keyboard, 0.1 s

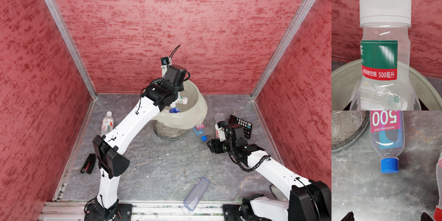R 254 778 414, -30 77 57, 95 19 25, 60. L 24 505 588, 4 42 91, 97 -21 6, 56. Camera 880, 0 78 63, 100 0 0

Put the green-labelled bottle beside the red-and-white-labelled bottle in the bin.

R> x1 L> x41
